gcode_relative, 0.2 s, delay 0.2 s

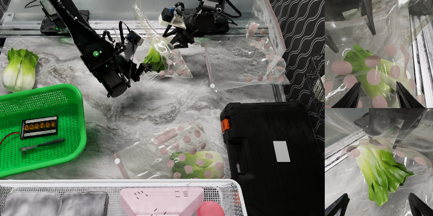R 219 38 83, -56 65 -52, 75 66 1, 92. L 146 138 96, 12 -77 -63, -99 -16 0, 58. Camera 677 113 716, -38 0 -92, 1 100 0

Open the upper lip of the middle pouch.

T1 G91 G1 X-0.2 Y-0.2 Z-0.1 A0.0 B0.2 C-0.2 S93.2
T2 G91 G1 X0.0 Y0.0 Z0.0 A0.0 B0.0 C-0.2 S57.6
